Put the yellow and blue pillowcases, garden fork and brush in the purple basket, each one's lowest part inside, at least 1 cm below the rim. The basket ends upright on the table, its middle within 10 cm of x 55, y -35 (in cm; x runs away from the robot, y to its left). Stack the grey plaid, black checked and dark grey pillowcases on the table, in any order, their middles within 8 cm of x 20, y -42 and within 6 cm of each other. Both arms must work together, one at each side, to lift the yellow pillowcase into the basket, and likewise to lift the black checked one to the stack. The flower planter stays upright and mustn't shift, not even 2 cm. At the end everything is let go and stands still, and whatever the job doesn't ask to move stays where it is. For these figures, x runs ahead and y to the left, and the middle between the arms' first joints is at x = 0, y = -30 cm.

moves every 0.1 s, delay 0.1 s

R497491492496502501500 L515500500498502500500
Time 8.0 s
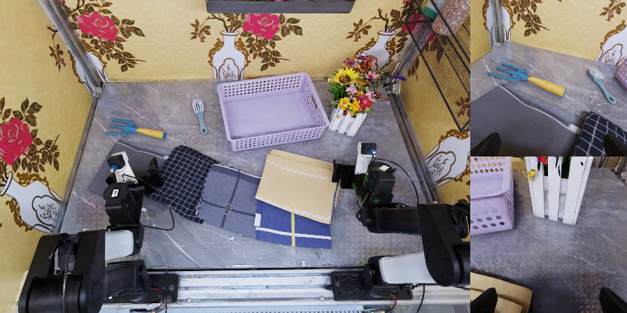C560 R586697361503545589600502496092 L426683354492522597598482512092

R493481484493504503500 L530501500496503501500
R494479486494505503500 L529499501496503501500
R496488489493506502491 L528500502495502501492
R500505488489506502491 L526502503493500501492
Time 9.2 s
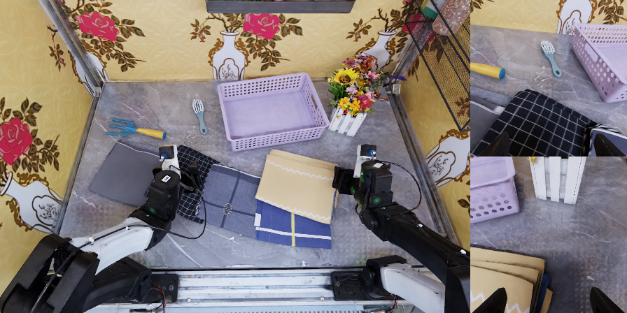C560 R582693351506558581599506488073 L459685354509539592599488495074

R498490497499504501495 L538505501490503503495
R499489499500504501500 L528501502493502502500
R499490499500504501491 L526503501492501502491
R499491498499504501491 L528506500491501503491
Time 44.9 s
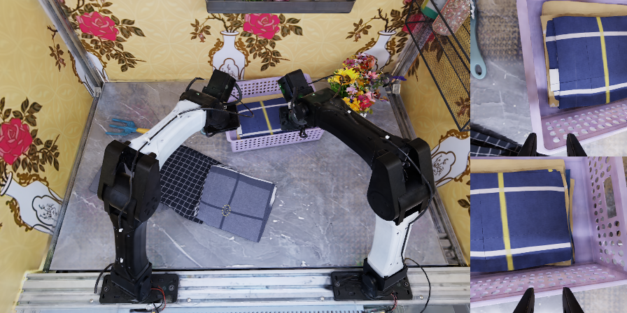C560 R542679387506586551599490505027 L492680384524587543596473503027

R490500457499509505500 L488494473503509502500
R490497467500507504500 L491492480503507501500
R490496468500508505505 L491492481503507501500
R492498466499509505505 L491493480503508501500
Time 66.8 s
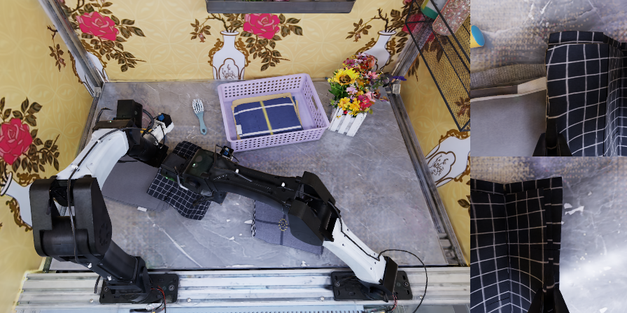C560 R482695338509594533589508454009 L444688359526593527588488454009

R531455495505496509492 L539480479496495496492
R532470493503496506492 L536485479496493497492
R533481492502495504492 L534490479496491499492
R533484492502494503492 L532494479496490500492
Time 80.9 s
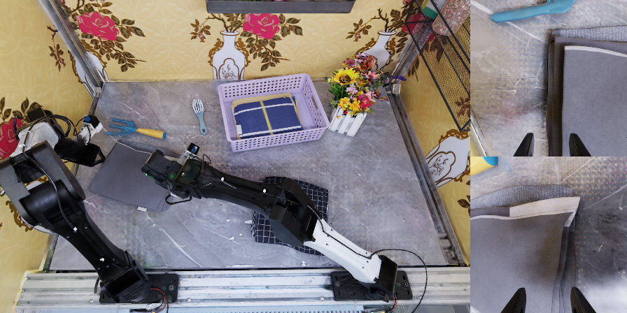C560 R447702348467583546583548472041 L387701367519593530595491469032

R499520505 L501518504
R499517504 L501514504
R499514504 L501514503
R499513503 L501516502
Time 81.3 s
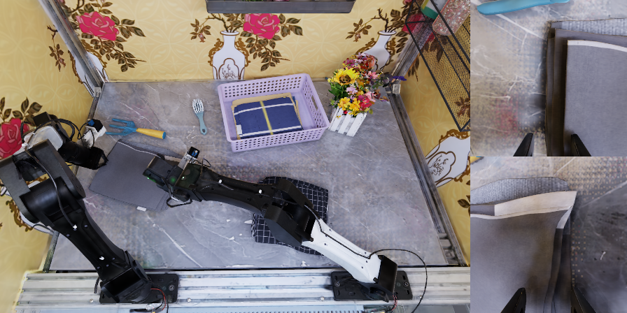C560 R446706348467582546582549472041 L387705367519593531595492469032

R501513503 L502516500
R503514502 L502516500
R503514502500500500460 L502516499498499500468
R503514502500499499460 L502516498497499500468
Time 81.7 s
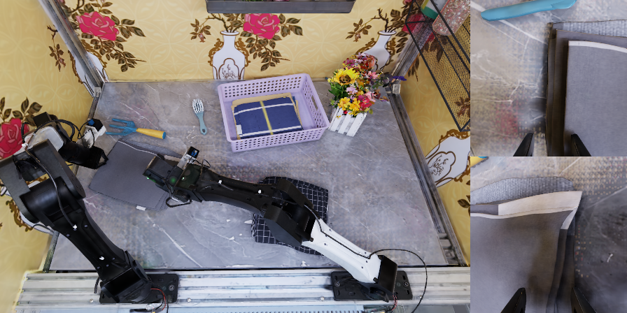C560 R446707349466581547582550472030 L387705369518593533595493468023

R502510502500499500481 L502516495496499500487
R502507501499499500490 L504515493495499499492
R501507500499499500490 L504514493496499499492
R501507499499498500490 L504513493495499499492
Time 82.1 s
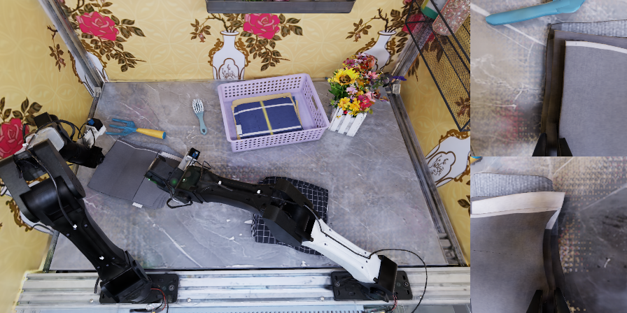C560 R446708349466581548581551472010 L386706370518592535595494468009

R500500499 L505505492495499499492
R499493499 L506498492495499499492
R498479499499498502490 L509484491495499499492
R495465500500498503490 L511470491496499499492
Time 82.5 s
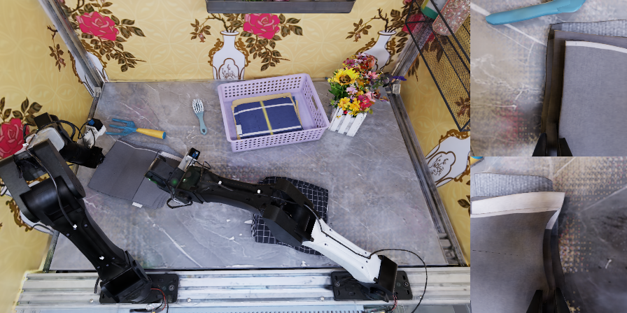C560 R446708349466581548581551472010 L386706370517592534595494468009

R494459500500499504490 L511464490496499499492
R492453501501499506490 L511459491497499499492
R491462502502499506490 L509462493
R494472501501499505490 L508466495
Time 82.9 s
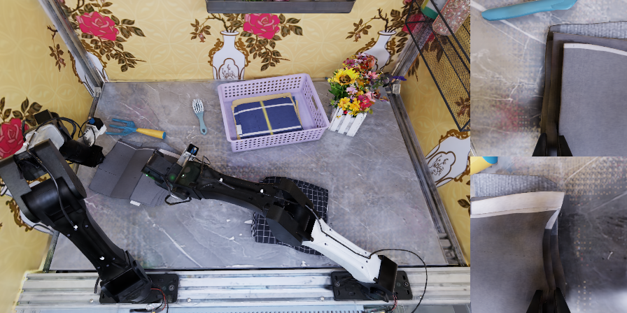C560 R445703349465581547582551473010 L387703368517594531595493470009

R495476501501500505490 L508471496
R495477502501500505490 L507473497
R494477502502500505490 L507473497
R494476502502500505490 L506476497
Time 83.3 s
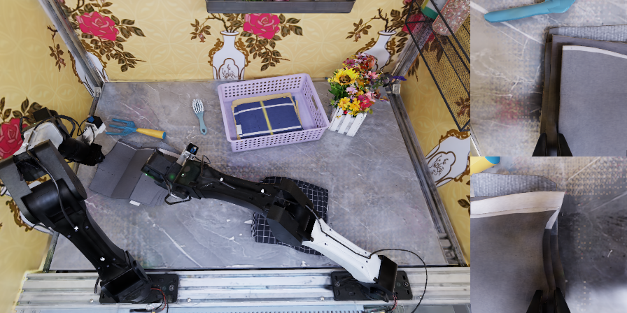C560 R445702349465582547582550473010 L388700368517594530595493470009

R494477502502500505490 L505484498
R496480502502500504490 L502494499
R498484502501501503490
R499486502 L498501502
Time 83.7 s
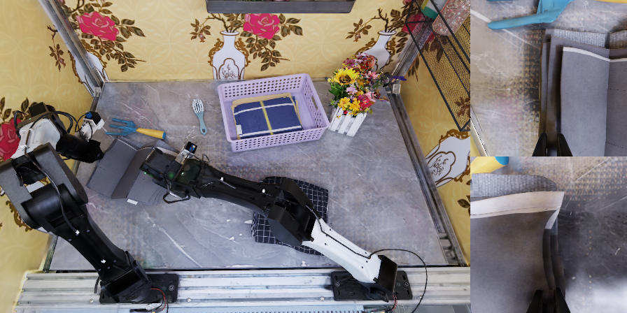C560 R444700349463580547581552473010 L390695367518594530595491470009

R499488501 L497501502
R501492501 L496501503
R502496501 L496501504
R502499501 L495501504
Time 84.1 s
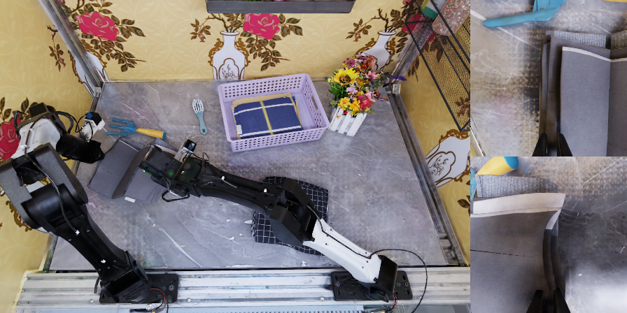C560 R443696349462579547580554474010 L390695366519594529595490470009

R502501501 L496501503
R502502501 L496501503
R501502501 L497501503
R501502501 L497501503
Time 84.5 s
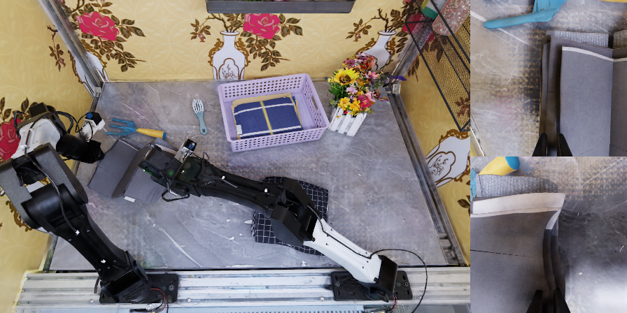C560 R444696349462579547580554473010 L390695366519594530595491470009

L498501502
L498501502
L499502501
L499502501
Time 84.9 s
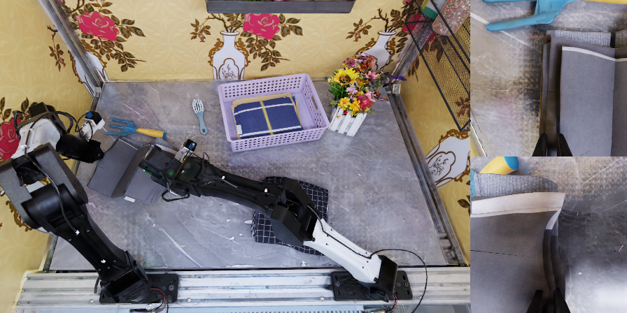C560 R444696349462579547580554473010 L390695367518593530595491469009

hold
hold
hold
hold
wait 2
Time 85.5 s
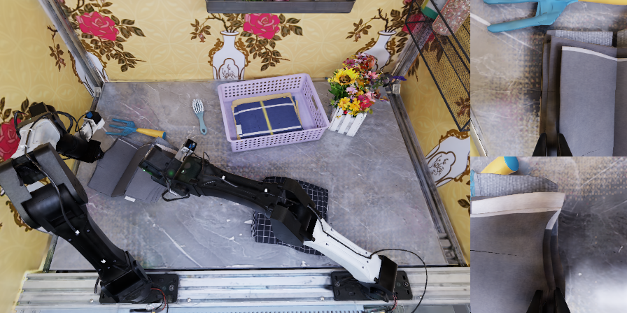C560 R444696349462579548580554473010 L390695367518593531595492469009

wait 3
R502493499 L504493498499500498492
R505486499 L508486496499500497492
R514472496500499499490 L520473492498500494492
R522457494 L532462488497500491492
R532455491500499498490 L543460485498499492492
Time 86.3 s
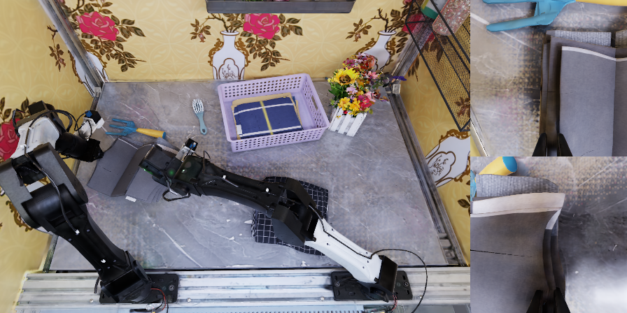C560 R446694349463580547580553473010 L391693366520594529595489470009

R538463490499498496490 L550460484500499493492
R540480489498498494490 L550466482501498495492
R542494487497497491490 L550476479499497495492
R543500485497497490490 L549484477498497495492
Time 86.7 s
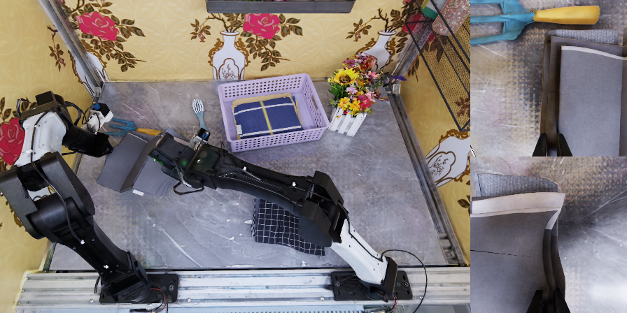C560 R457680346464580548581552472010 L404683364523593530594487468009

R544498485497497490490 L548486477498497495492
R532497489498497493490 L534489482499497497492
R532494490498497494490 L532488484499497498492
R536495489497497493490 L535488483499497498492
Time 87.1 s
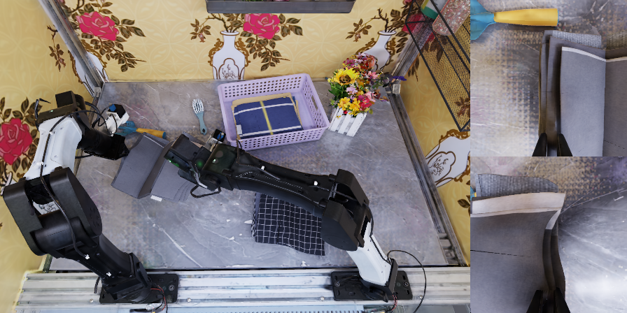C560 R469678343470584546585545472010 L417679360525592529594484469009

R544497486496497491490 L542488480499497498492
R533498489497498493490 L532489483500497499492
R534499488497498494490 L529490483500496500492
R537501487497497493490 L531492483499496500492
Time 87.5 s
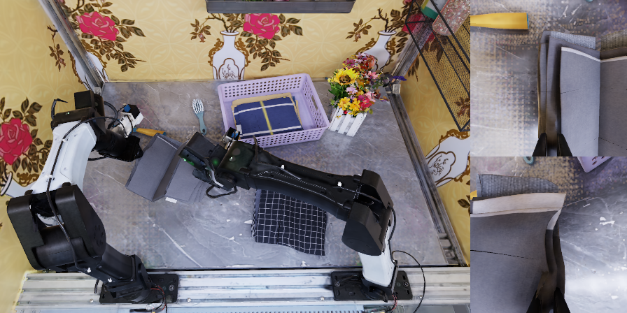C560 R480674340474586545587540472010 L429676357527592529594483469009

R546503485496497491490 L538493480498496500492
R533501489497497493490 L529493484499497500492
R533502489497497494490 L527494484500496500492
R536506487497497494490 L529497482499495500492
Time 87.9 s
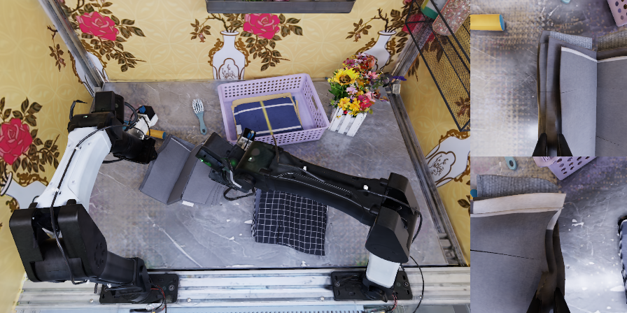C560 R491672337478587544589536473010 L440674353527592529594483470009

R546509484496497493490 L538498479499496500492
R533505488497498495490 L528497483499497500492
R533504489497498496490 L525497484500495500492
R535507488497498496490 L527500483499495500492
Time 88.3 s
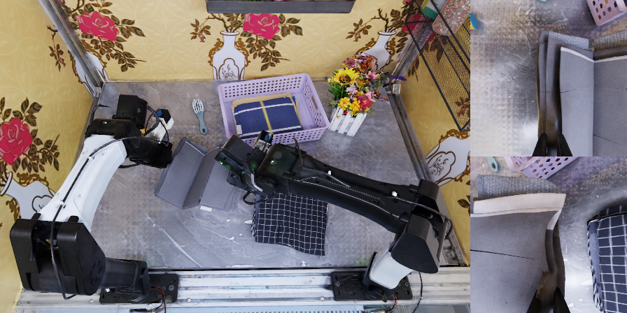C560 R502671334481589542591532473010 L451673350527592529594482470009

R545512485497497495490 L536501480499496500492
R532509488497497496490 L527500484499496500492
R531507489498497497490 L524500484499495500492
R533508489498497496490 L526500483499494501492
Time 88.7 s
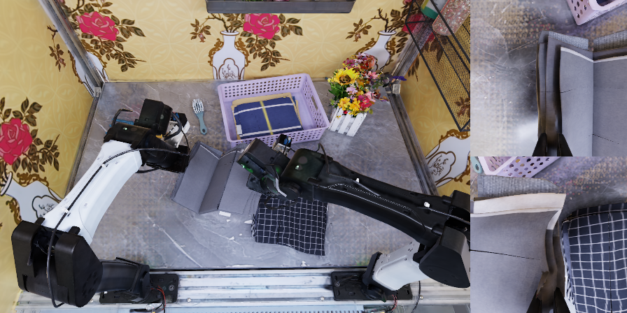C560 R514671331483589542592530473010 L462673346527592529594482471009

R543511486497497495490 L534500480500495501492
R531508489497498496490 L524500484500496500492
R531508489497498496490 L521500485500495500492
R534511488497497495490 L523501484499495501492
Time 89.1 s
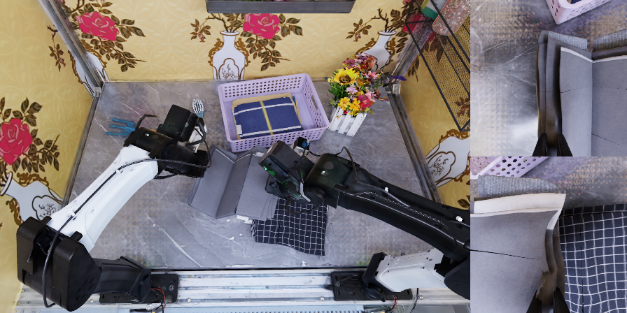C560 R524670328484589542592529474010 L474673343527592529594482472009

R544513485496497494490 L534500480499496501492
R533510487496498495490 L525501484499496501492
R533509489497498495490 L523501487499495501492
R536511489497498495490 L526500487498495501492
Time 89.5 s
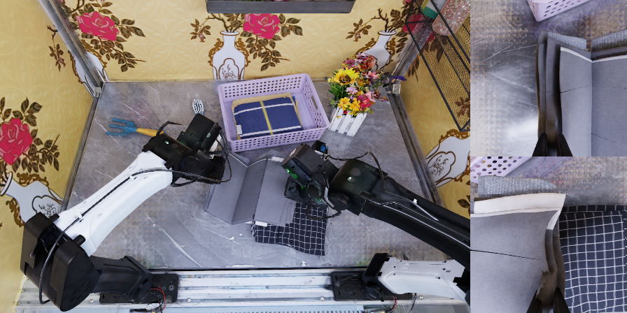C560 R535670325485590541593526475010 L484673338527592530594482473009

R545513486496498494490 L535499485499496501492
R533510488497498495490 L526498487
R532510488497498495490 L523499487499496501492
R534513488497498494490 L524500486498496501492
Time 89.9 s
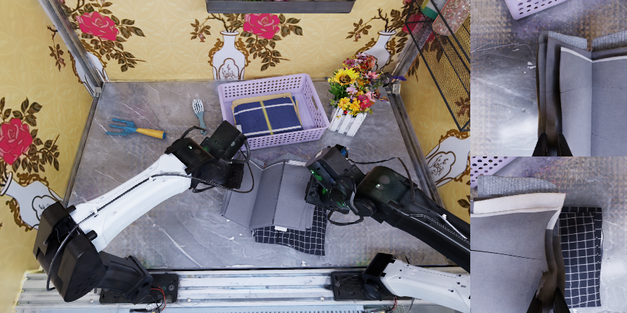C560 R547670322487590541594525476010 L495673335527591531595481474009

R542514486496498494490 L533500484498497502492
R541521485496497494490 L533506482498498502492
R537530487496497495490 L528511483498497502492
R524530490496496495490 L515511486498497502492
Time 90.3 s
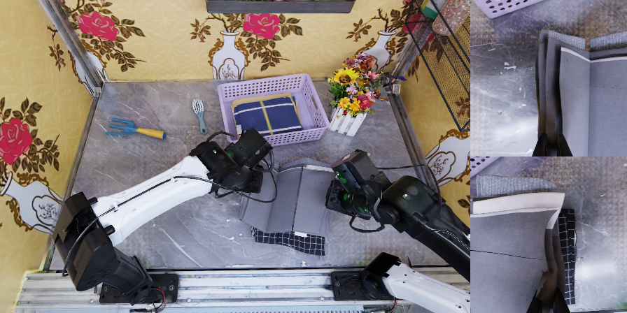C560 R560673319490591541594521475010 L508673332527591531595481475009

R512535495496496497490 L506514491498497502492
R503539500498497499490 L500516495499498501492
R500546502 L498520496
R499542502 L494528496
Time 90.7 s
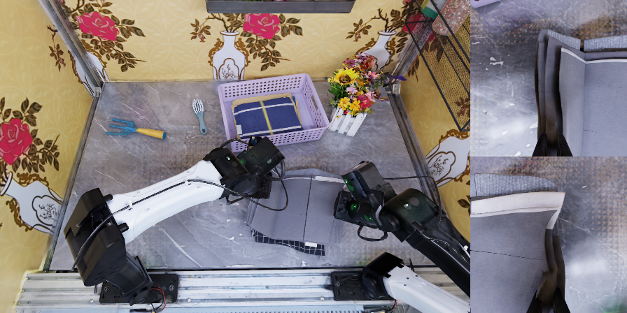C560 R567684316494593537595516475010 L512677330526592530595481476009

R498534503501497502490 L493528498
R497527504501497503490 L494526499
R496522504501497503490 L495522499
R494519505501497504490 L496519499
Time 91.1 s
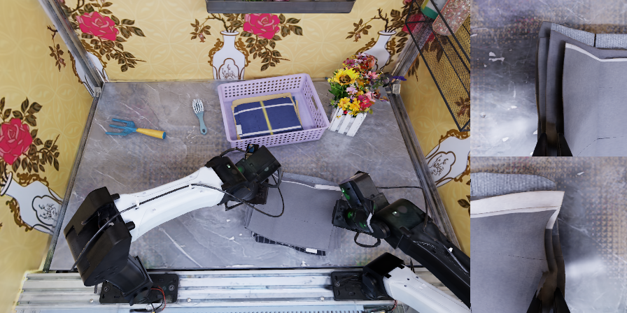C560 R569694315496593537596514475010 L510684330524592531596482477009

R493515504501498504490 L497516499
R492514504501498505490 L498514500
R493513503500499505491 L498513499
R494515502500499504491 L499513499
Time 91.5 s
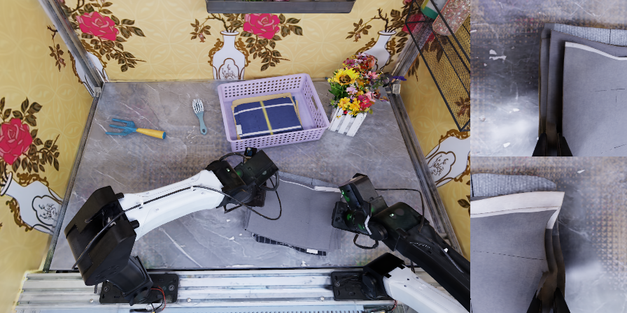C560 R570697316496593538596514477010 L509688330524592531596483478009

R494516501499499504491 L499513499
R494516501499499504491 L499513499
R495514500499499504519 L500510499499500499520
R495512500499500503519 L501506498499501499520
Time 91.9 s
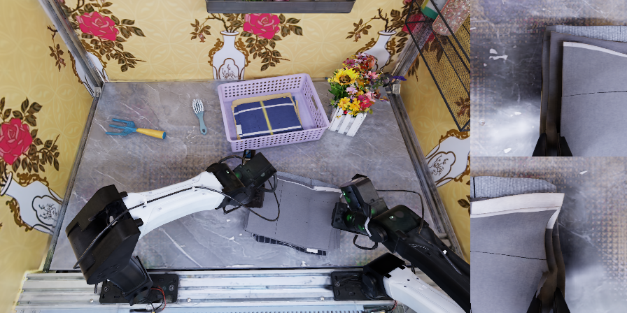C560 R570699316494592539596516477011 L508691330523592531596484478011

R494511499498499503515 L501504498499501499515
R495510496497499502500 L499503497
R496511494495499501500 L497504497
R497512493495498501500 L497504497
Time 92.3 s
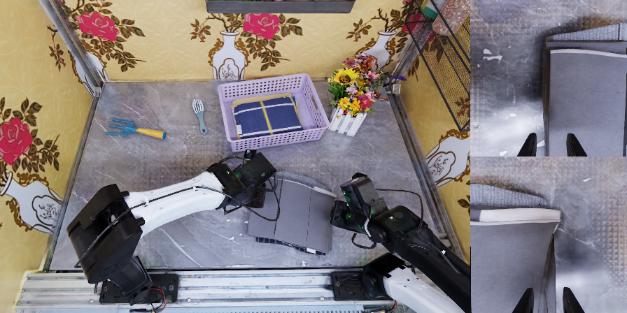C560 R569699318493590542596518477027 L509692330525592530596481478027

R498511493495499501500 L496504498
R498507494497499501500 L497503498
R498503497 L498502498
R499501499
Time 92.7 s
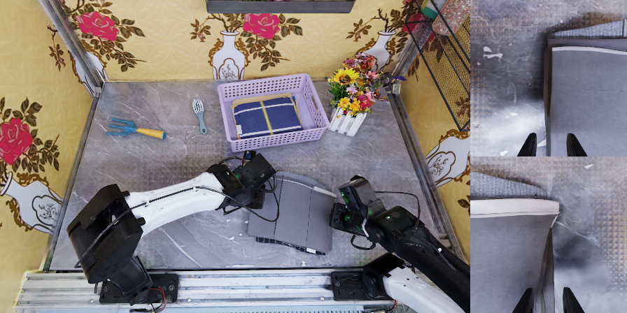C560 R569701317492592539596518477027 L508692330524592530596482478027

hold
hold
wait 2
R500495499 L499485501
R500489499 L498471501
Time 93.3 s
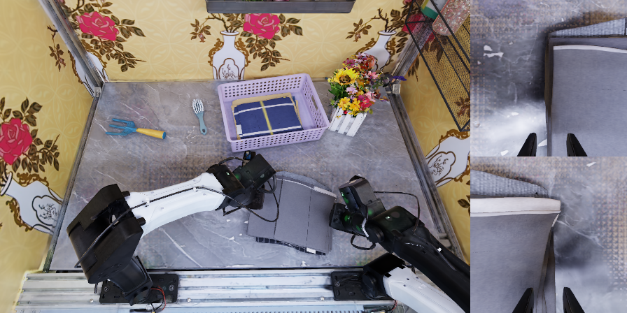C560 R568701317492592538596518477027 L508693330524592530596482478027

R500474499 L488467509501494501500
R500459500 L480466518503489501500
R500461501 L477475518503488501500
R504462501 L469485522503485503500
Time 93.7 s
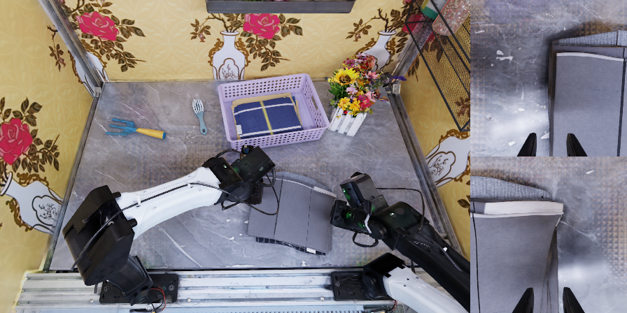C560 R568695317491592539596519477027 L506687332522593530597483481027

R508465499497500498500 L466490525504483504500
R508465501497500498500 L467491527504482504500
R511464509 L464492529505480504500
R514469513497498498500 L463493529505480504500
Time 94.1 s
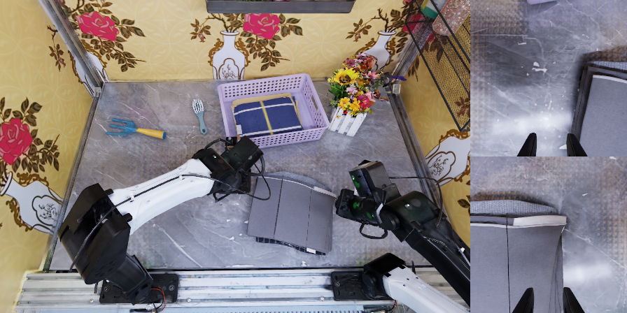C560 R568683320491591540595520476027 L497687339514593534599487495027

R514472515498497498500 L465494527505481504500
R510476514499496499500 L463495528505480505505
R508481511499495499500 L462497528504480505505
R507483509499496499500 L464498527504481505500
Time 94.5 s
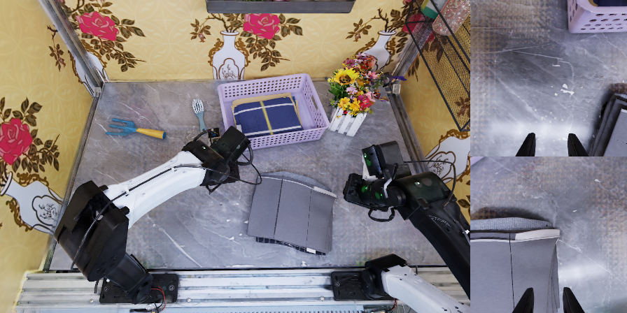C560 R572676325493592538595518474027 L487686347504592539599490512031

R505487506500496499500 L463499529504480506500
R502491502500497500500 L463499530504480506500
R501493499 L466497529504481505500
R501493499 L464497530505480505500
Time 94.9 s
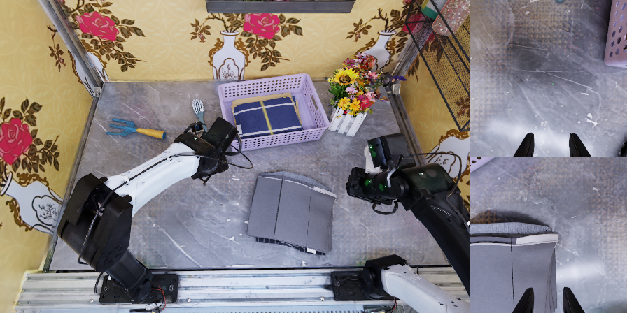C560 R574674327492593537596517476027 L476688354493591541595494530032

R502493500 L463496530505479506500
R502493500 L466496528505481506500
R502494500 L463497529504480506505
R501496500 L461497529504480506505
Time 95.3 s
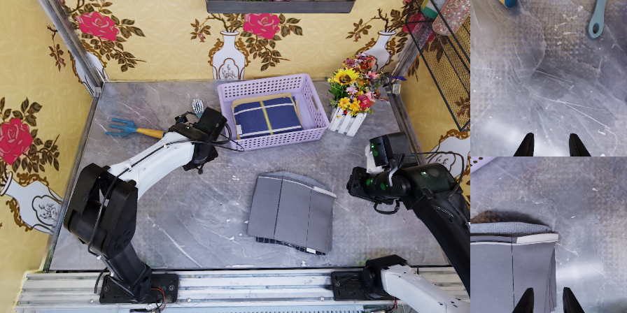C560 R574673327492592537596518477027 L466689363482589541589497546033

L463497527504481506500
L461497527504480506500
L461497527504479507500
L463497525504480507500
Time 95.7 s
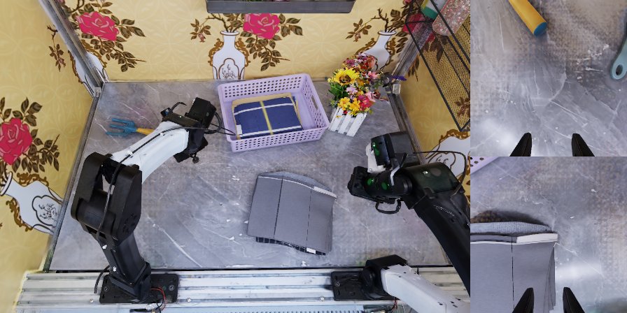C560 R574672327492593537596517477027 L456690371472588539579498561036

L461498525503480507500
L459498524503479507500
L461497523503481507500
L459498522503480507500
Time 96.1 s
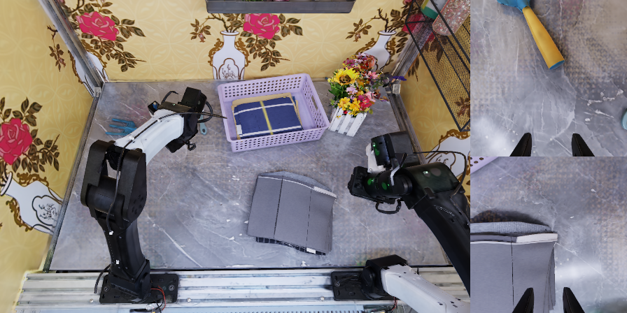C560 R574672327492593537596517477027 L446691380462585536567499574036

L459498522502479508500
L462498520502481507500
L460500520502480508505
L461500515501481507505
